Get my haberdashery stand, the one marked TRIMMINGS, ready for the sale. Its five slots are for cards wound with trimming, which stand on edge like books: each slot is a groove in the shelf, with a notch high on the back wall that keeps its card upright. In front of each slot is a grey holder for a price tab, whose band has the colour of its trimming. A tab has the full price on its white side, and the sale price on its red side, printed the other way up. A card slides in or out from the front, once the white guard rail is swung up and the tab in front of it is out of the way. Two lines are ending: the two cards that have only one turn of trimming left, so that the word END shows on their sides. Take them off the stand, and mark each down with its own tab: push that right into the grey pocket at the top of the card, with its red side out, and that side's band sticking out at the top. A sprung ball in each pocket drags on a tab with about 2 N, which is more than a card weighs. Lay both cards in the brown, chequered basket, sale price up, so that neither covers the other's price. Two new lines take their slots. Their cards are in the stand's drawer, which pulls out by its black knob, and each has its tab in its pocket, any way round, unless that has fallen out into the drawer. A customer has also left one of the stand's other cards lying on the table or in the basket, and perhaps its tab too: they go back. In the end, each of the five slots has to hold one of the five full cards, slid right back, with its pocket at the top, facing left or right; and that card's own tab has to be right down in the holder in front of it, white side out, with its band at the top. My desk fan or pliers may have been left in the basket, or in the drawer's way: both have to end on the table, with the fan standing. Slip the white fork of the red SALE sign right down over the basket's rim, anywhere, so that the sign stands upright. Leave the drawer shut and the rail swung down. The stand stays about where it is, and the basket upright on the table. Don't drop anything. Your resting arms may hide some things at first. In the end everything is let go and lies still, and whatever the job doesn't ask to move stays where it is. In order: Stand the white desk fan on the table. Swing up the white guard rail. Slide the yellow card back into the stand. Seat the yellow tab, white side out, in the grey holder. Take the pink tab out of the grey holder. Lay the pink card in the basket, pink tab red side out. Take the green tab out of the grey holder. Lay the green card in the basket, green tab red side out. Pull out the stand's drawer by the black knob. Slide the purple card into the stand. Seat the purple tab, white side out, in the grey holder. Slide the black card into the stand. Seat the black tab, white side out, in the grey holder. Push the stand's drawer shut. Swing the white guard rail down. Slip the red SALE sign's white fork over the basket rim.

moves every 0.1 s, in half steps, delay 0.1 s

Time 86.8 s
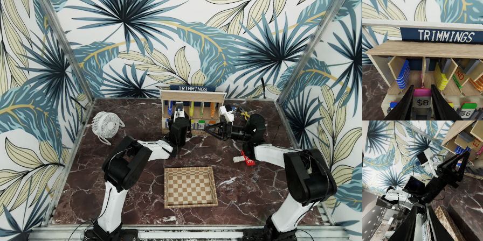C551 R529663370401499511504591541019 L504682410503517598600495498031

L496510501
L498510500
L500510500
L500510498
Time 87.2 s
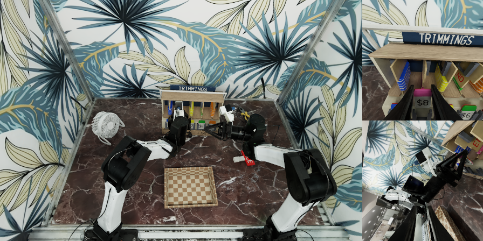C551 R529663370401499511504591541019 L503681410503517599600495498031

L500510498
L500508498
L500510498
L500508498
L500508498
L501504484496502499490
L504498468
L512488453492514490504
L519470447490524480500
L527458450488534471500
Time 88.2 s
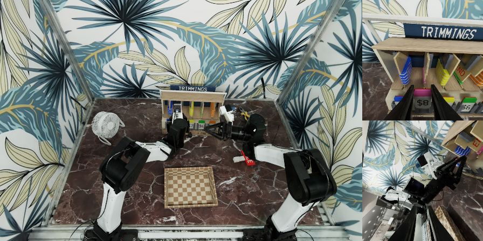C551 R529663370401499511504591541019 L502682406507521598600492495031

L529462457484540466500
L528478463481544465500
L523490466478546467500
L519494467478544467500
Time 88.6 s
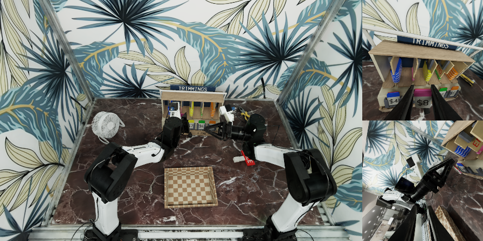C551 R529663370401499511504591541019 L506675401526522594595475479031

L522488464478544467500
L524482462481546465500
L522478462481546465500
L520476461481546465500
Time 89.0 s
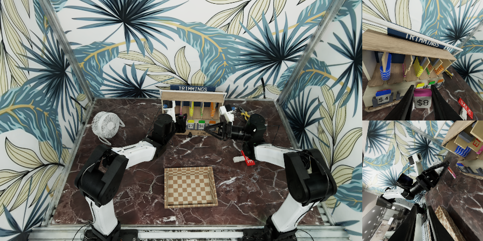C551 R529663370401499511504591541019 L506674398547524585584457465031

L519476459481546465500
L521474457481546465500
L519474457483546466500
L517468457485546464500
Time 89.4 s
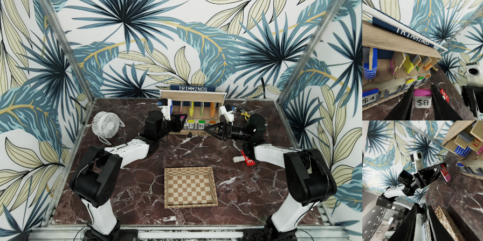C551 R529663370401499511504591541019 L507671394568521570565438455031

L517464457485544464500
L515462458487544463500
L515462458487546463500
L514466460487546463500
